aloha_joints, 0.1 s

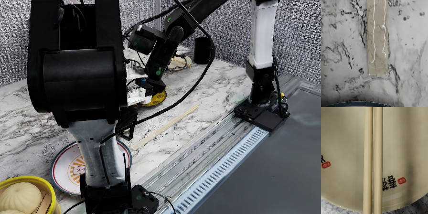R joints 49 99 60 -25 -7 -14, 244 7 64, 20 40 -89, 90 -43 1, 9. L joints -37 72 41 -50 13 52, 153 146 71, 0 -26 -97, -100 1 0, 34. Camera -282 464 516, 57 -60 -57, -72 -69 0
[-0.643, 1.264, 0.723, -0.872, 0.220, 0.911, 0.36, 0.860, 1.735, 1.046, -0.429, -0.127, -0.238, 0.10]

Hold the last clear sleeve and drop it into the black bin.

[-0.666, 1.291, 0.701, -0.835, 0.206, 0.886, 0.37, 0.868, 1.780, 0.973, -0.331, -0.123, -0.232, 0.00]
